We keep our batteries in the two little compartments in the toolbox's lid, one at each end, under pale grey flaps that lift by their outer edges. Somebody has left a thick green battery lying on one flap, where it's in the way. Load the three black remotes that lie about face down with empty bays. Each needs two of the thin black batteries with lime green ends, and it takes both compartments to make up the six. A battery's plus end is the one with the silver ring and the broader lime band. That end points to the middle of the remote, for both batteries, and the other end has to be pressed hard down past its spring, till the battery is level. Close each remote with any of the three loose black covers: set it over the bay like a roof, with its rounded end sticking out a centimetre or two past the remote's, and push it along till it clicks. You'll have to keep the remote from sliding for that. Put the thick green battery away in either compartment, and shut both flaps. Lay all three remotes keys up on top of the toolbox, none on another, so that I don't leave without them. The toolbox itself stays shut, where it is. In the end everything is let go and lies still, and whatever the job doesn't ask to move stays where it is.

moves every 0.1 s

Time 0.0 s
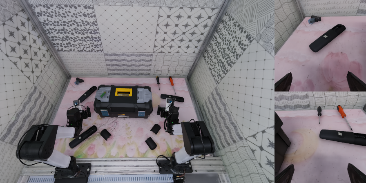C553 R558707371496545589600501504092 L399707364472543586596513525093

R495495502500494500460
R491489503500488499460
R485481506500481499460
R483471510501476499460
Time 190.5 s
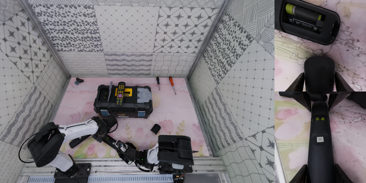C553 R476722299431559542551499586046 L444721318478596514550499586050

L513503489496501497490
R499499500 L515504488495501497490
L510503491496500497490
L507503493496500498490
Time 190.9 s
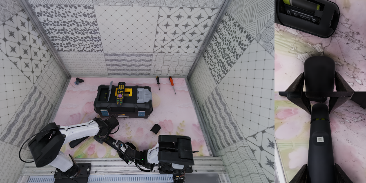C553 R476722299431559542551498586046 L446721317479597514552499586050

R497497501500501502490 L515505490494500493490
R495496503 L524506487491501489490
R493494504500501503490 L533508484489501484490
R491493505500502504490 L541510481487502480490
R490492506500502504490 L550511478485503476490
R488490507501502505490 L559512474483503472490
R488490507501502505490 L557512474483503472490
R488490507501502505490 L557512474483503472490
R488491507501502505490 L557512474483503472490
R488490507501502505490 L557512474483503472490
R488490507501502505490 L557512474483503472490
R488491507501502505490 L557512474483503472490
R490492504500501504490 L545510479486502478490
R491494502500501504490 L535508482488501482490
R492494501500501503490 L531508484489501484490
R494496500 L525506486490501488490
R495496500500500502490 L520505488491500490490
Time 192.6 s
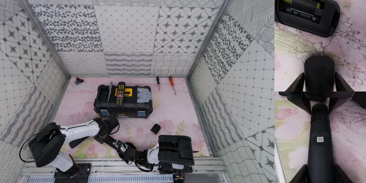C553 R476722299431559542551498586046 L446722317479597514551499586050

R495497500 L517505491493500492490
R496498499 L513504492494500493490
R496498499 L512504492494500494490
R497499499500500501490 L509503493495500496490
R498499498 L507502495496500497490
R499500498 L504501496497500499490
R499501497500500500490 L502501497498500501490
R499501497 L502501497
R500501497 L502501496
R500501497 L502501496
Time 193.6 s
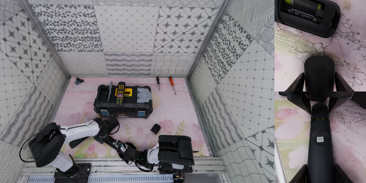C553 R476722299431559542551498586046 L446721317478596515551498586050

R499501497 L502501496497501500490
R500501497 L502501496497501500490
R499500497 L502501496497501500490
R500501498 L502501496497501500490
L502501496
L501501496
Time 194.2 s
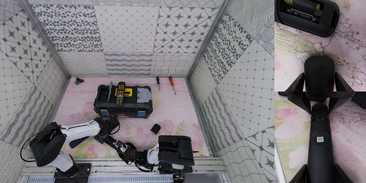C553 R477722299431559543552498586046 L447721317478596515551499586050

L501501496
L501501497
L500501497
L500501497
L500501497
L500501497
L500501497
L500501497
L500501497
L500501497
L500501497498500500517
L500501497498500500517
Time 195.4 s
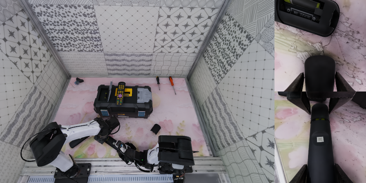C553 R477722299431559543552498585046 L447722316478597512551501586058

L500501497499500500513
L499499505
L499499505503500501500
L499499505
L499485505
L499471505
L500465504504507499500
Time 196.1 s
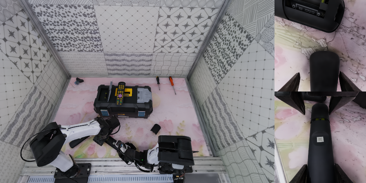C553 R477722299431559543552499585046 L447719314478597509552503585065

L499464505506513497500
L499470506508520495500
L500476507509524495500
L499483506509526495500
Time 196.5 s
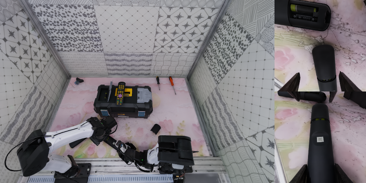C553 R477722299431559543552499585046 L447711313485598515567499575065

L500486507510527494500
L503489510511528493500
L505490512512528491500
R501499502500492500490 L507492513513528491500
